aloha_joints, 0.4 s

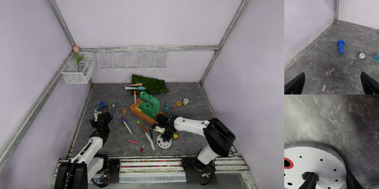R joints 47 93 50 -46 0 -13, 182 -121 17, 0 1 -100, 85 -53 0, 46. L joints -9 57 18 11 -31 -16, 307 363 130, 79 44 -42, 49 -87 1, 91. Camera -113 59 888, 63 -1 -78, -2 -100 0
[-0.161, 1.002, 0.321, 0.192, -0.539, -0.284, 1.00, 0.821, 1.626, 0.874, -0.799, 0.007, -0.230, 0.50]

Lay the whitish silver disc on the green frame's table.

[-0.159, 0.964, 0.346, 0.071, -0.458, -0.318, 1.00, 0.821, 1.597, 0.903, -0.887, 0.005, -0.213, 0.00]
